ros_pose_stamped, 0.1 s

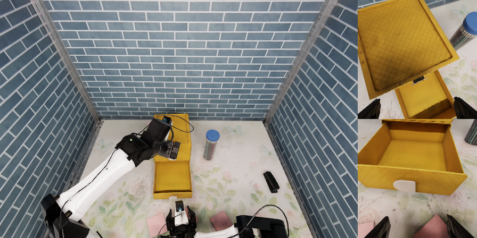R 161 2 57, 86 13 -49, 17 -99 2, 71. L 356 62 277, 61 -24 -76, -35 -94 3, 93. Camera -65 0 888, 68 1 -73, 2 -100 0
right_pose: {position: {x: 0.1605, y: 0.0021, z: 0.0565}, orientation: {x: -0.861, y: -0.077, z: -0.501, w: 0.032}}
right_gripper: {position: 0.0712}
left_pose: {position: {x: 0.3564, y: 0.0617, z: 0.2767}, orientation: {x: 0.923, y: -0.161, z: 0.341, w: 0.073}}
left_gripper: {position: 0.0929}

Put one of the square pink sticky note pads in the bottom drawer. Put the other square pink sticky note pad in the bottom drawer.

right_pose: {position: {x: 0.1459, y: -0.0249, z: 0.0595}, orientation: {x: -0.895, y: -0.128, z: -0.425, w: 0.042}}
right_gripper: {position: 0.0891}
left_pose: {position: {x: 0.3202, y: 0.0706, z: 0.2526}, orientation: {x: 0.942, y: -0.082, z: 0.324, w: 0.039}}
left_gripper: {position: 0.0932}
